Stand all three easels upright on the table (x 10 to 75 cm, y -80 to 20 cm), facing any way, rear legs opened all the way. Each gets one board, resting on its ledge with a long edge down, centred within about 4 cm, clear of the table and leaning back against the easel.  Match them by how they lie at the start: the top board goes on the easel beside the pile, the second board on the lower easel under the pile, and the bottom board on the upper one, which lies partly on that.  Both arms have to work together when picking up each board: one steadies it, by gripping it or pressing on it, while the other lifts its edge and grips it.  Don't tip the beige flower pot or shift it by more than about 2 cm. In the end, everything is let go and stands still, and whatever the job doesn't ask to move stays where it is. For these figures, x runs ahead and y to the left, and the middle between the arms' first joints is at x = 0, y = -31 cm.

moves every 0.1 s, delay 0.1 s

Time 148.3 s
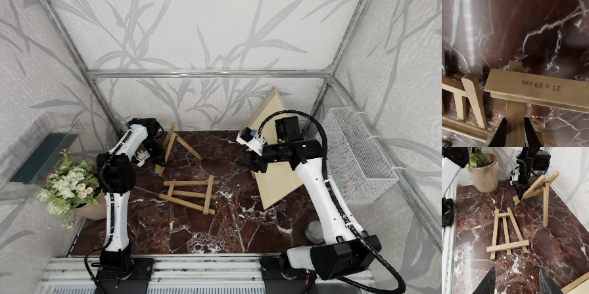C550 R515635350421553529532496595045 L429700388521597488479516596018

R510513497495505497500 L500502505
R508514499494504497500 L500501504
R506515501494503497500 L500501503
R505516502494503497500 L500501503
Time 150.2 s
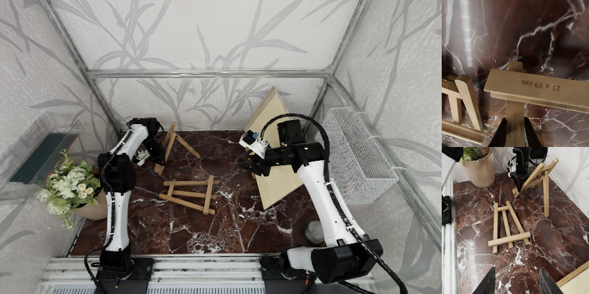C550 R518639349424558530537500593045 L428700390520597490478515596018

L500504499500500500523
L500504498499500500517
L500504496
L500504495
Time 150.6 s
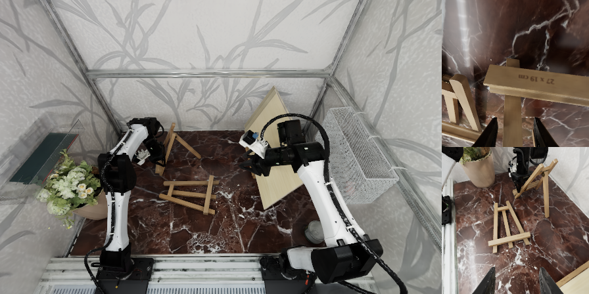C550 R518639349424558530537500593045 L428701391520598492478513597039

L500504495
L500504495
L500504495
L496497495
L493489496
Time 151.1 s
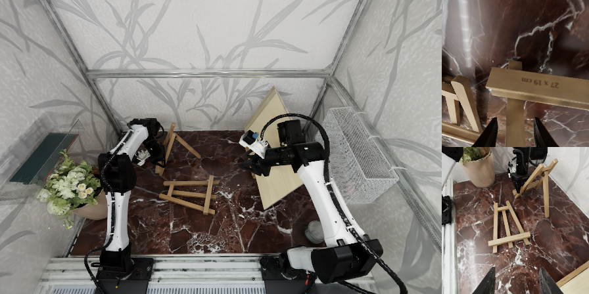C550 R518639349424558530537500593045 L428701390520598490478514596039

L490482496
L489476495501501500500
L487472494503501500500
L486470493504501500500
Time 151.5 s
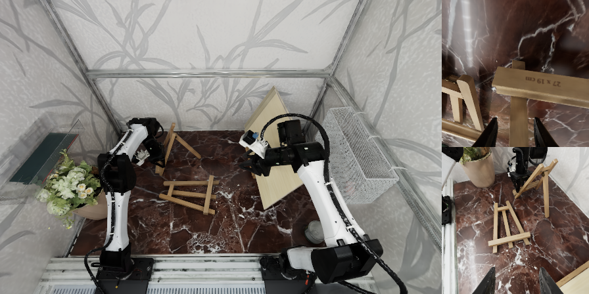C550 R518639349424558530537500593045 L427700390520597489478516596039

L493465481505504503505
L501461469505507505505
L506463465505509507500
L515472469507512506500
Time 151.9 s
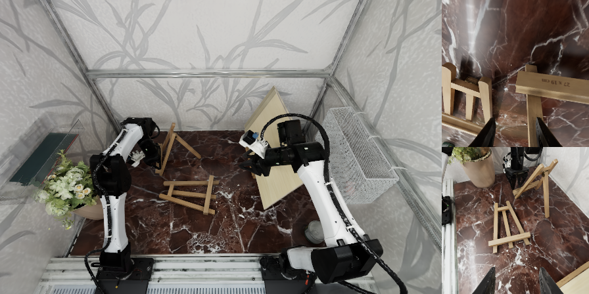C550 R518639349424557530537500593045 L426693381517598488480515597043

L522484471507514505500
L523494473506514504500
L523499477507514503500
L524501480508514501500
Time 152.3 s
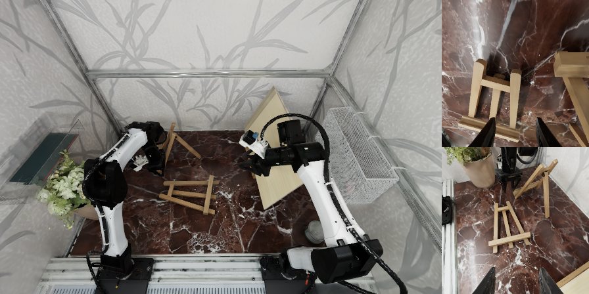C550 R518639349424557530537500593045 L433691370512598487491514599043

L524501482508513500500
L526501481509514499500
L526502481510514499500
L525503481510513499500
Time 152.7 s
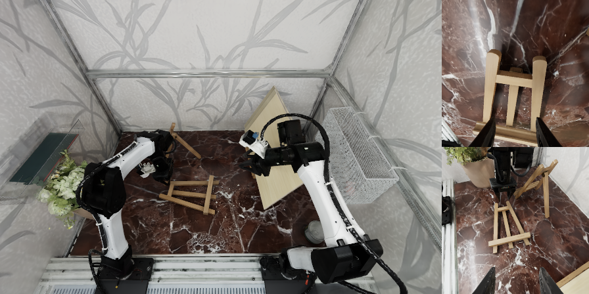C550 R518638349424557530537500593045 L441695361510599487505512599043

L524502483510512498500
L521502487510511498500
L518501490509510498500
L515499493508508498500
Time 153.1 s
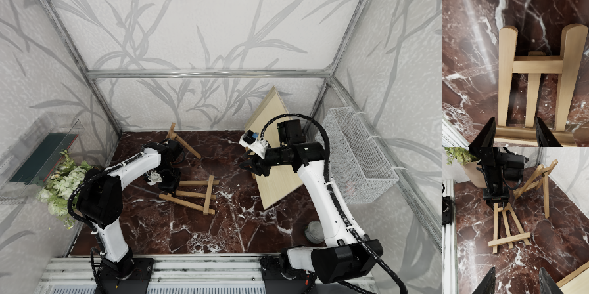C550 R518638349424557530537500593045 L449699351509599489517509598043

L511496498508506498500
L509495498507505498500
L507495499507504499500
L507495498506504499500
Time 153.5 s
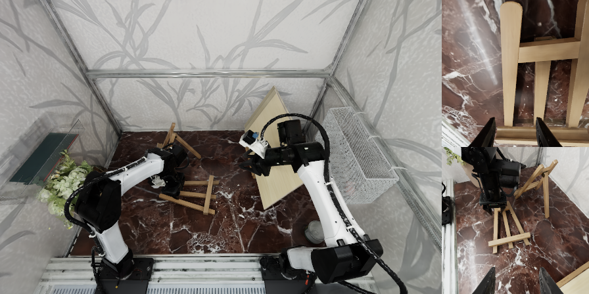C550 R518638349424557530537500593045 L453701348510599491523506597043

L506495498506504499500
L506495499506504499500
L505494499506503499500
L505494499506503499500
